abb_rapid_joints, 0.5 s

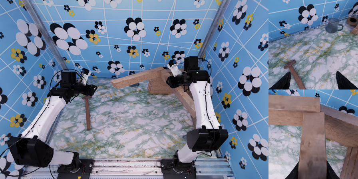R joints -2 92 107 -66 -18 -21, 402 -268 329, 61 28 -74, 42 -91 0, 35. L joints -5 80 78 -36 12 10, 405 236 283, 73 -26 -63, -35 -94 -2, 81. Camera -118 -59 882, 64 1 -77, 1 -100 -1
T_ROB_R: MoveAbsJ [-1.8,92.0,106.8,-66.0,-17.8,-21.0], vmax, fine, tool0;
T_ROB_R: g_MoveTo 34.9;
T_ROB_L: MoveAbsJ [-4.8,80.1,77.6,-36.4,11.5,10.4], vmax, fine, tool0;
T_ROB_L: g_MoveTo 80.7;

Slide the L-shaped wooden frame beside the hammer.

T_ROB_R: MoveAbsJ [8.0,93.2,105.1,-61.1,-15.5,-18.7], vmax, fine, tool0;
T_ROB_R: g_MoveTo 0.0;
T_ROB_L: MoveAbsJ [-6.8,91.1,106.0,-61.9,14.9,15.8], vmax, fine, tool0;
T_ROB_L: g_MoveTo 73.1;
